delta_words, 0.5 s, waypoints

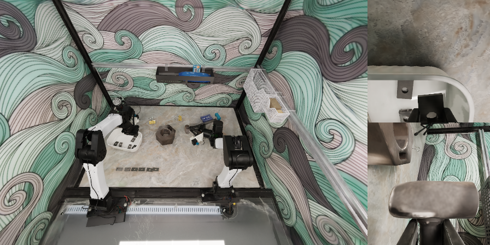R 74 726 539, -87 18 45, -13 -98 14, 20. L -321 803 537, 11 98 15, 98 -8 -18, 22. Camera 882, 2 77 63, 100 -3 0

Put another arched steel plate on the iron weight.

R close 20 L right 205 up 43 near 8 tipaway 6 cw 29 tipright 2 close 11
